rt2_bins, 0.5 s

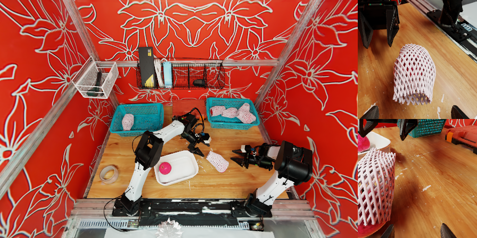R 272 -264 64, 38 89 -26, 92 -40 -1, 47. L 277 -85 119, -45 -73 -51, -86 51 4, 77. Camera -126 57 875, 64 1 -77, 1 -100 -1

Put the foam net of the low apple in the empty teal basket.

0 128 128 128 128 128 128 136 112 100 97 129 127 132 52
